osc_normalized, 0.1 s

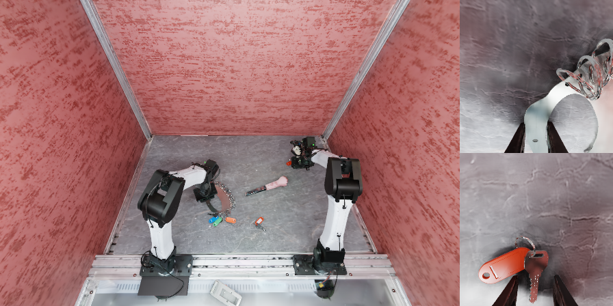R 501 -330 16, 41 4 -91, 10 -99 0, 33. L 286 166 13, -4 -3 -100, 38 -92 1, 20. Camera -121 66 883, 63 -1 -77, -1 -100 1

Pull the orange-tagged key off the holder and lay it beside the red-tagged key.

[-0.040, 0.019, 0.043, 0.000, 0.003, 0.013, 0.13, 0.000, 0.000, 0.000, 0.000, 0.003, -0.005, 1.00]
